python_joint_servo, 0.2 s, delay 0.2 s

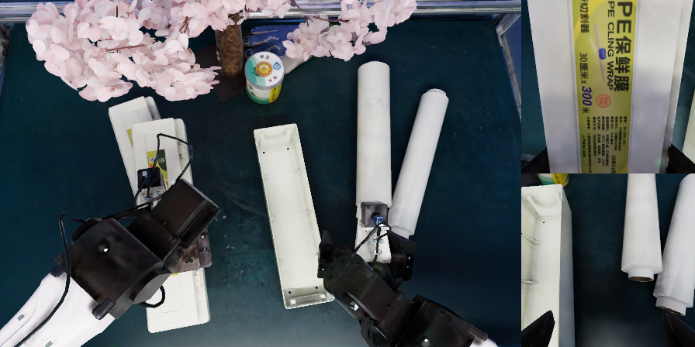R joints 50 65 35 -25 34 38, 244 -162 106, 72 -1 -69, 0 -100 2, 96. L joints -40 85 72 -67 -11 -48, 236 143 144, 23 5 -97, 15 -99 -2, 86. Camera 151 3 769, 30 -1 -95, -3 -100 0
right.servo_j([0.868, 1.133, 0.615, -0.436, 0.591, 0.662])
right.gripper.move(0.096)
left.servo_j([-0.699, 1.485, 1.257, -1.173, -0.193, -0.838])
left.gripper.move(0.086)

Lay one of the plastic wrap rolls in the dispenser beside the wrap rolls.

right.servo_j([0.612, 1.242, 0.754, -0.367, 0.414, 0.465])
right.gripper.move(0.097)
left.servo_j([-0.693, 1.484, 1.258, -1.159, -0.188, -0.840])
left.gripper.move(0.046)
